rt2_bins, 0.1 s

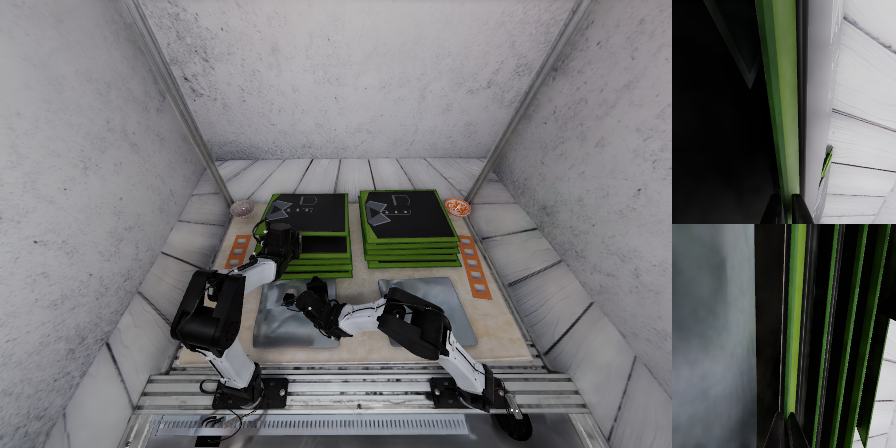R 334 142 38, 91 20 -35, 35 4 94, 4. L 479 212 114, 84 -17 -51, 51 -6 86, 5. Camera -59 61 801, 66 0 -75, 0 -100 -1

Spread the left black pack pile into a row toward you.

0 127 128 128 128 128 128 255 128 128 128 128 128 128 247
